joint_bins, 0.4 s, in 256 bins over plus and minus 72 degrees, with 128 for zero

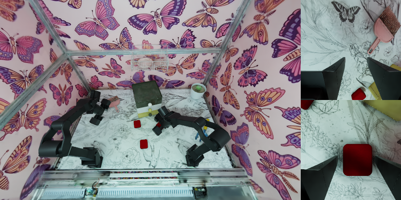R joints 34 87 38 -19 -4 -9, 244 -124 22, 27 27 -93, 69 -72 0, 74. L joints -1 82 56 -45 1 -68, 307 298 107, 32 -1 -95, 87 -38 30, 45. Camera -133 -50 799, 63 0 -77, -1 -100 -1

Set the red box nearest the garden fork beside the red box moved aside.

128 128 127 129 127 128 27 128 128 128 128 128 128 134
